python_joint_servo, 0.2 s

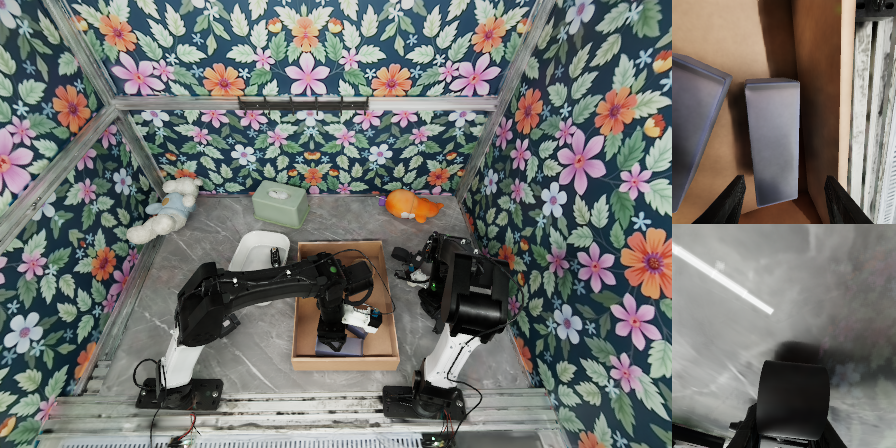R joints -10 102 61 -62 7 -48, 235 -369 27, -26 -8 -96, 61 -79 -9, 34. L joints -66 120 101 -71 18 29, 123 -86 92, -28 -14 -95, -96 10 27, 59. Camera -157 -83 882, 64 1 -77, 3 -100 1
right.servo_j([-0.176, 1.782, 1.065, -1.083, 0.122, -0.837])
right.gripper.move(0.034)
left.servo_j([-1.149, 2.093, 1.767, -1.234, 0.320, 0.512])
left.gripper.move(0.059)

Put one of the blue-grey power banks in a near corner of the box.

right.servo_j([-0.176, 1.787, 1.065, -1.084, 0.122, -0.844])
right.gripper.move(0.000)
left.servo_j([-1.150, 2.093, 1.758, -1.226, 0.325, 0.513])
left.gripper.move(0.060)
